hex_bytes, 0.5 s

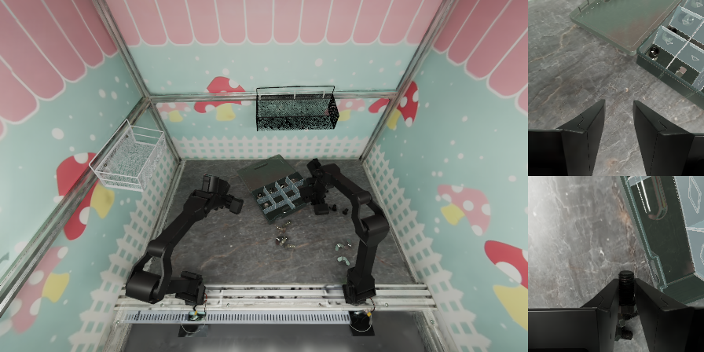R 235 807 498, -3 100 4, -12 -4 99, 10. L -160 739 483, 28 74 61, 91 -1 -41, 23. Camera 895, 0 77 64, 100 0 0

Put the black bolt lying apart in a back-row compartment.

BC899E7CB629930D16FFF800800800800800800B8A
